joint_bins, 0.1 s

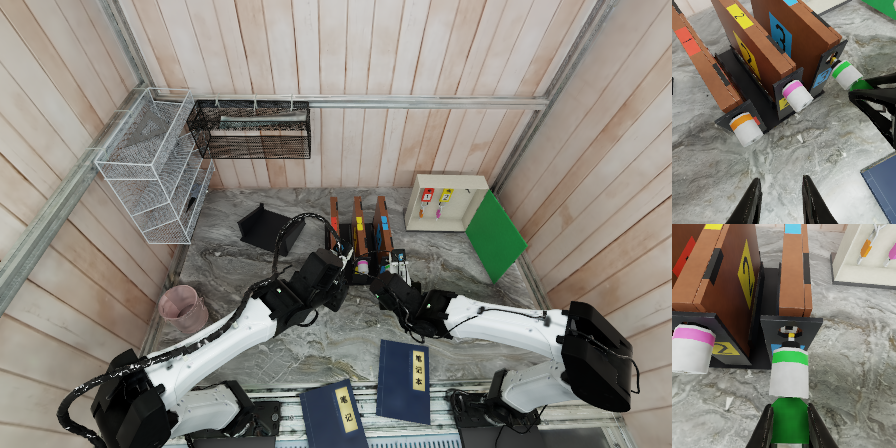R joints 55 85 48 -18 40 38, 287 -86 129, 77 -1 -64, 3 -100 4, 23. L joints -47 71 53 -27 -9 -8, 263 63 192, 59 -41 -70, -57 -82 0, 28. Camera -106 90 878, 62 -3 -78, -4 -100 1

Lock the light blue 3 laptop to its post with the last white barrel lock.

128 128 128 130 128 127 0 128 128 128 128 128 128 78
